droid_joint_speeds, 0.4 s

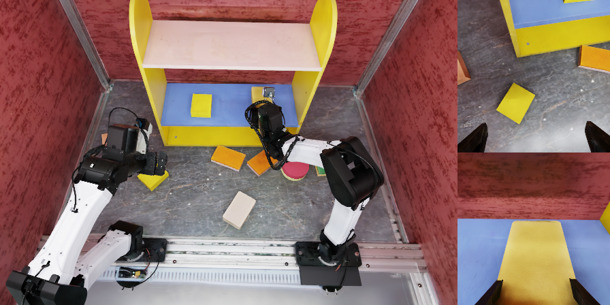R joints 32 104 57 27 27 11, 466 -102 175, 95 5 -30, 6 -100 0, 58. L joints -13 47 49 -53 0 -4, 228 250 207, 62 -14 -77, -17 -98 4, 91. Camera -191 22 923, 53 -1 -85, 2 -100 2

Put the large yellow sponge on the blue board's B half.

[0.00, 0.00, 0.00, -0.02, 0.01, 0.01, 0.48, 0.04, -0.04, -0.03, 0.01, 0.01, 0.07, 0.00]
